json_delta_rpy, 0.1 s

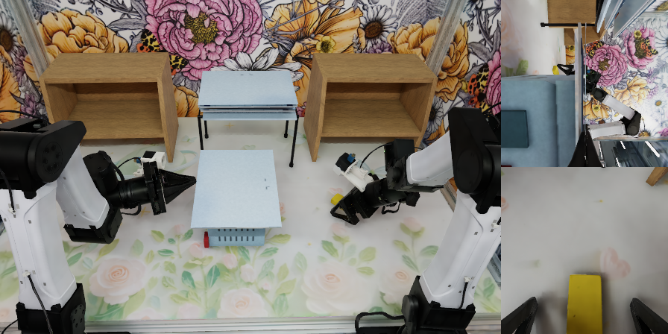R 351 -259 16, 46 45 -76, 70 -71 0, 89. L 305 118 140, 28 -96 0, 0 0 100, 0. Camera -246 11 664, 75 -3 -66, -3 -100 2

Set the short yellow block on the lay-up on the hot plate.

{"right": {"grip": 0.95}, "left": {"position": {"x": -0.8, "y": 2.5, "z": 0.6}, "rotation": {"roll": 0.0, "pitch": 0.1, "yaw": 0.3}}}
